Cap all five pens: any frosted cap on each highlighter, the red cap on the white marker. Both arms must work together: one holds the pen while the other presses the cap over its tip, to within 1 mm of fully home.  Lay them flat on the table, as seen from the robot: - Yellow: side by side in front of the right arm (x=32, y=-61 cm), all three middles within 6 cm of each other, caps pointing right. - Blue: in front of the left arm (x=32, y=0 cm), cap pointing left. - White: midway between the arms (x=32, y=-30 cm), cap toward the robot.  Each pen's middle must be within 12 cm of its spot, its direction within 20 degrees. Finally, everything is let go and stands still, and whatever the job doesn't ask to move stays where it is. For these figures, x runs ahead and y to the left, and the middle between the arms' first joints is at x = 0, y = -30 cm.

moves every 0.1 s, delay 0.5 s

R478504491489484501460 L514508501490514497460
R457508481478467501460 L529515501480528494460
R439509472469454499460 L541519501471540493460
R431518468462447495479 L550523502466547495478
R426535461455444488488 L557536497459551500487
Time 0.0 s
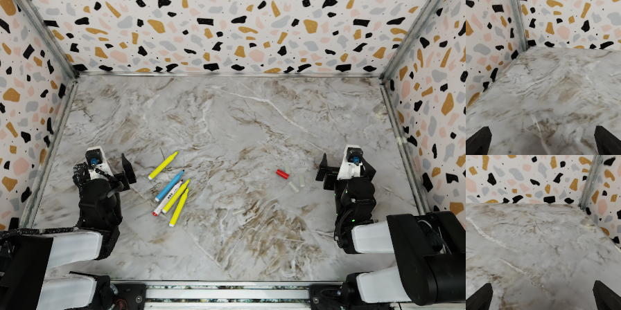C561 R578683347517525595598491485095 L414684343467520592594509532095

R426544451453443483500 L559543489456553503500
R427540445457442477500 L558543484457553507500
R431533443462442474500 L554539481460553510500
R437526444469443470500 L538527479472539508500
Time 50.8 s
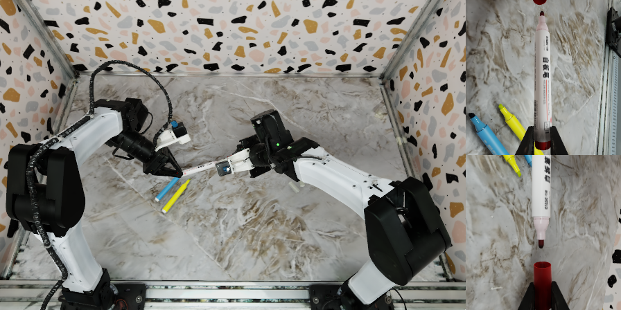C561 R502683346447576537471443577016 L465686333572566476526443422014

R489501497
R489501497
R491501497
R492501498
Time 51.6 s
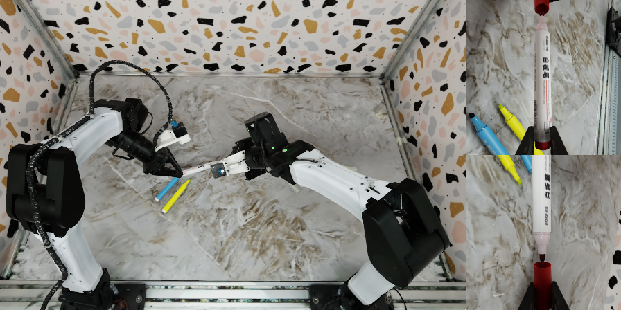C561 R499683344447576537472443577016 L465686333572566476526443422014

R495501499
R496502499
R497502500
R498501500
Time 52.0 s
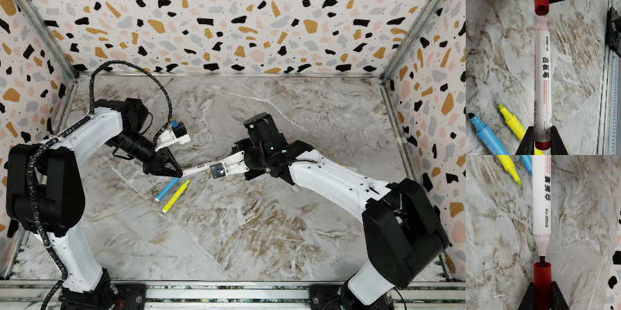C561 R499683344448577538472443577016 L465686333572566476526443422014

R498501500
hold
hold
hold
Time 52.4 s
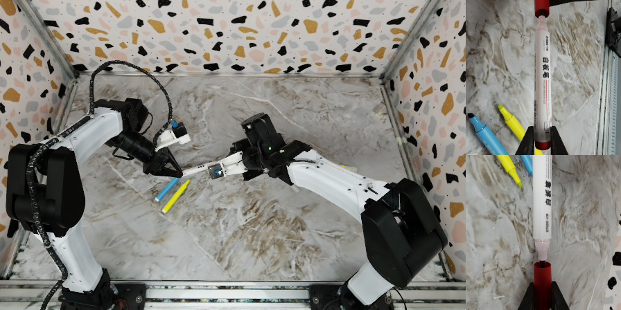C561 R498683343448577537471443577016 L465686333572566476527443422014

hold
R492499498
R487500495
R483500494
R485499495
R486498496 L501498501
R488497496 L502498501
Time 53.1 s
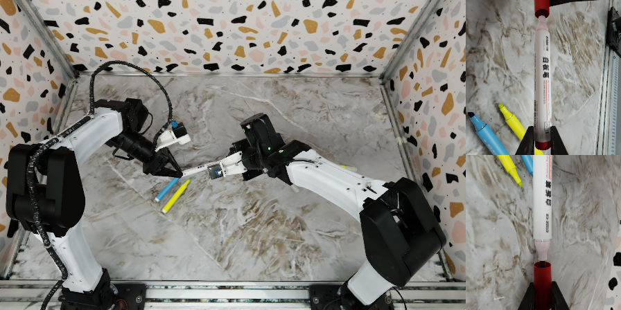C561 R498683344448577537471444577016 L465686333571566476527443422014

R488497495 L502498501
R491497496 L502498501
R488497495 L502498501
R486497494 L502498501
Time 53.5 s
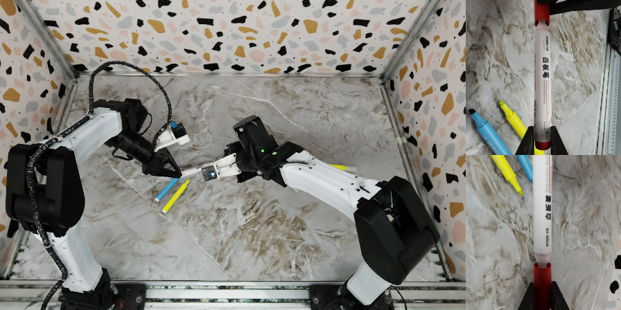C561 R494684343449578537472444578016 L464686333571567476528443423015

R486497494501497501490 L503498501
R487497494501497501490 L504497500
R488497494501497501490 L504497500
R488497494501497501490 L504497500
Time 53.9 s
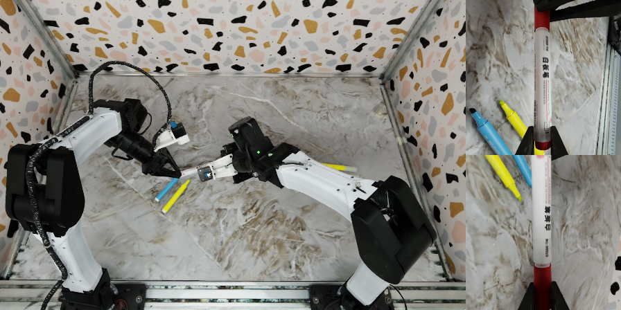C561 R492684342449578538472444578015 L464686333571567476528443423015

R488497494501496502490 L504497500
R488497494501496502490 L504497500
R488497495501496502490 L504497500
R488497495501496502490 L504497500
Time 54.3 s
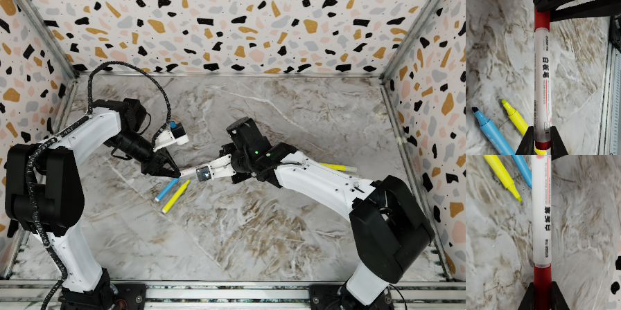C561 R492684342450578538472445579015 L463687333570567477527444422015

R489497495501497502490 L504497500
R491497496501497502490 L504497501
R491496496501497502490 L504497501
R491496496501496502490 L504497500
